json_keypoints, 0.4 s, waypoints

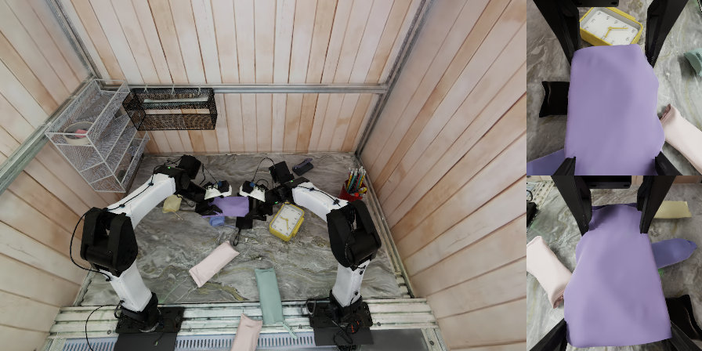R 334 -8 143, 0 82 -57, 100 -1 -2, 77. L 335 88 150, -1 -68 -73, -100 0 1, 57. Camera -122 -52 880, 64 -2 -77, -2 -100 0
{"right": {"points": [334.6, -106.5, 210.9, 285.8, -7.5, 143.3, 383.1, -8.3, 141.8]}, "left": {"points": [336.3, 169.5, 238.2, 296.4, 88.2, 150.6, 373.3, 88.0, 149.5]}}

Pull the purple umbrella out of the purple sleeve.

{"right": {"points": [334.1, -107.5, 210.6, 315.9, -8.2, 143.1, 353.2, -8.6, 142.7]}, "left": {"points": [336.4, 168.9, 238.7, 298.1, 88.3, 150.5, 371.6, 87.9, 149.6]}}
